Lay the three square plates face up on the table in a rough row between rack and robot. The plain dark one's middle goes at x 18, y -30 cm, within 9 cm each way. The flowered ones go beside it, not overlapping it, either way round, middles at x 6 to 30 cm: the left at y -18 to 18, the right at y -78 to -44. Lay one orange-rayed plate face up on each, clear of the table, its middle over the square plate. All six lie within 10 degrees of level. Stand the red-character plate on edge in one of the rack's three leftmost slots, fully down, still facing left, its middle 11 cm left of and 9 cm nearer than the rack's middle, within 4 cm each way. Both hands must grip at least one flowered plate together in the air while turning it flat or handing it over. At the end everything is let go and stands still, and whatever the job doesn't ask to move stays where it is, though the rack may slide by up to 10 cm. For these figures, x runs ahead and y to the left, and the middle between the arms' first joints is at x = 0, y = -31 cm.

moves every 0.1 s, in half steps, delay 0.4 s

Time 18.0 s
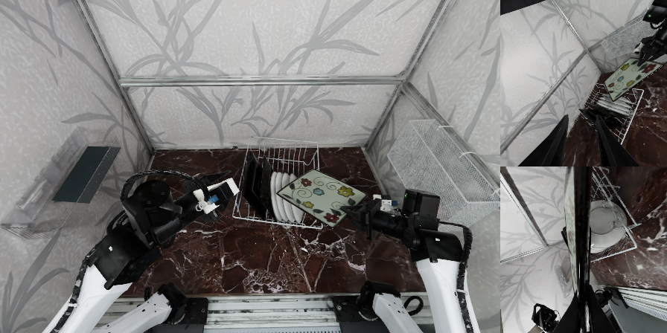C550 R570658331441547565516586452007 L485610332569517570555551434037

R545522487541518512493 L474680568372468475500
R548514497546510508493 L479684560373472473500
R549500507552494502493 L487694550369474471500
R550494513559488494493 L496704539366478469500
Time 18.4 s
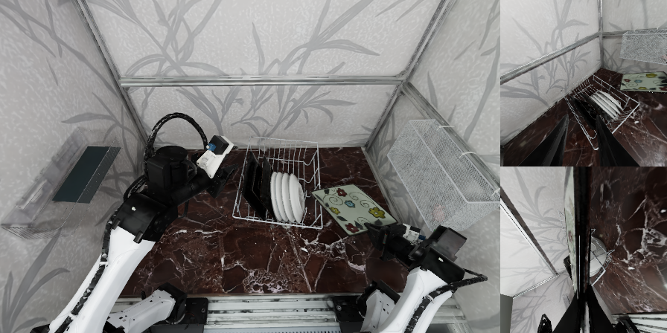C550 R590674325469549581497585447008 L482616352561532573575508434037

R544492512559480481493 L504706521371482472500
R537498508557480473493 L506704501376486475500
R518502497553478468493 L505674475395492486500
R503506490549480471493 L500646461412496493500
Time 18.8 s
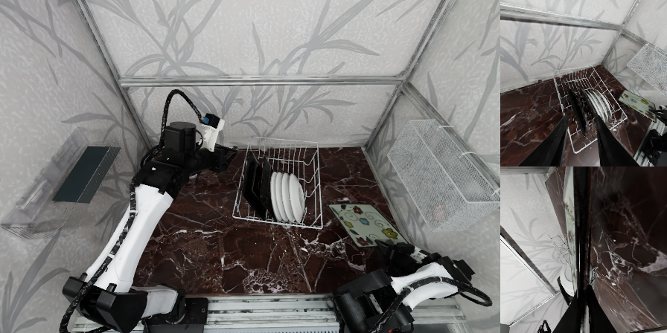C550 R601690320475554581492582443008 L481626369560545566580469448037

R495504501544490484493 L492618445430500501500
R491500516542500494493 L488606437440502507500
R488494537540510507493 L483604437446504513500
R490498550537516512493 L482604439448504514500
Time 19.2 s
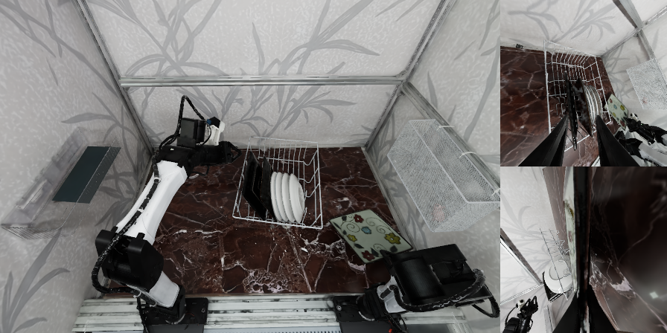C550 R609704315468553579517585450008 L484643380566555551573437473037

R493502549533514510493 L482606439449506517500
R496506544529512510493 L482606439449506517500
R499500534525512510493 L481602441452506516500
R496494528522510510493 L483592442454504515500
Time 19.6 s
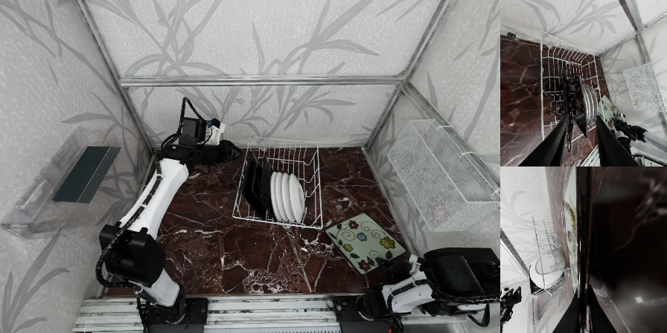C550 R606712315466549581522587457008 L485643380568554550570433476037

R499484522518508508493 L485576443458502513500
R499482518516508509493 L490562446464502510500
R499478513514506508493 L490548453470500508500
R500478512514506508493 L492538461474500506500
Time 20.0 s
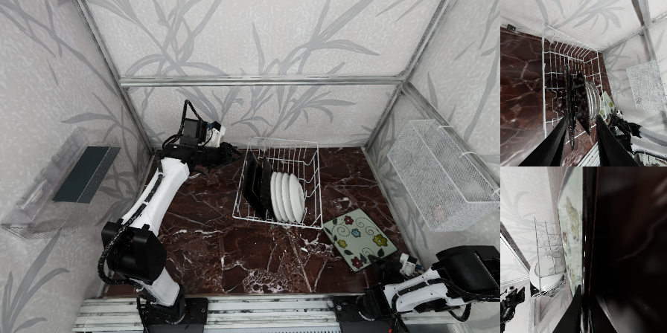C550 R604717319466544583519590461008 L484648379567559545572434479037

R500478512514506508514 L494524466479500504500
R500478512512506507506 L494516474484500504500
R500474512514506508500 L496512479487500502500
R493468512514508515500 L498506487492500502500
